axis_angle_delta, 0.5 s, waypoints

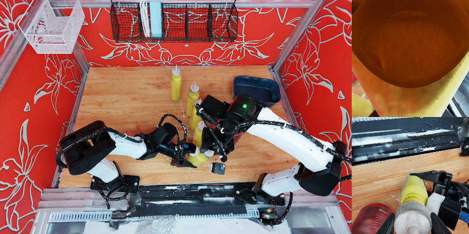R 92 -61 227, -14 22 -97, 5 98 21, 43. L 102 -27 88, -18 -90 -40, -98 21 -2, 49. Camera -165 44 871, 51 3 -86, 8 -100 1

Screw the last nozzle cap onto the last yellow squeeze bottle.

right position: 0.4 0.5 -1.4; rotation: 0.51 -0.32 -0.80 2.2; gripper: 3.9
left position: 0.3 -0.2 0.5; rotation: -0.67 -0.75 0.01 1.1; gripper: 4.5
